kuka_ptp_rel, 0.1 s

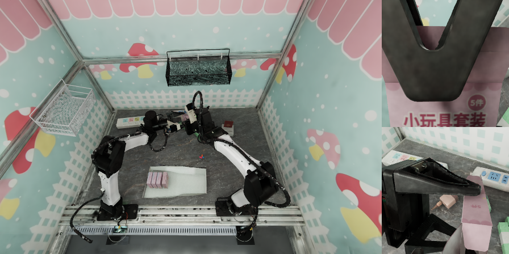R joints 28 82 68 -15 -9 6, 380 -67 259, 68 55 -48, 54 -82 -17, 31. L joints -27 117 73 42 48 60, 432 -49 220, 27 -96 -2, -51 -12 -85, 65. Camera -152 -93 922, 60 0 -80, -3 -100 -2

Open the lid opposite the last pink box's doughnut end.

R: PTP_REL {A1 0.04, A2 -0.19, A3 0.34, A4 -0.06, A5 0.11, A6 0.07}
L: GRIP(60.3)
